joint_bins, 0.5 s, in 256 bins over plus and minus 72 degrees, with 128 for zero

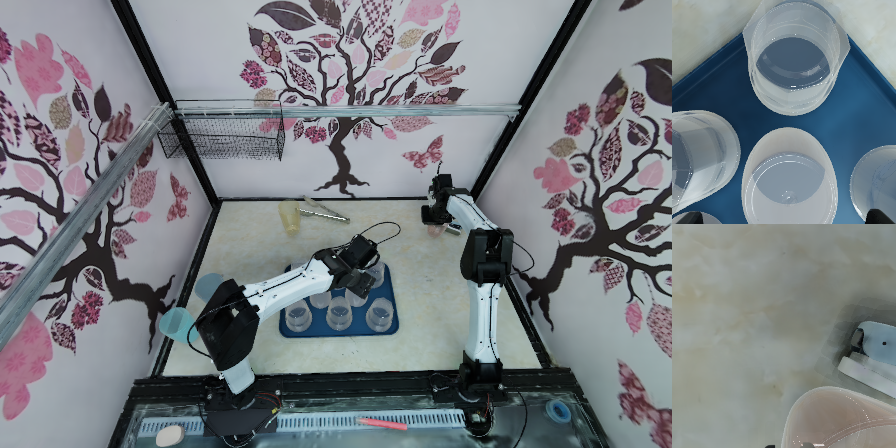R joints -1 136 120 -51 4 2, 556 -325 72, 40 -7 -92, -7 -100 4, 9. L joints -53 99 76 -39 -6 -10, 277 -12 134, 38 -29 -88, -63 -78 -2, 72. Camera -132 69 878, 64 -2 -76, -3 -100 1

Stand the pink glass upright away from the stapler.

130 126 143 114 130 131 0 162 118 129 111 140 154 204
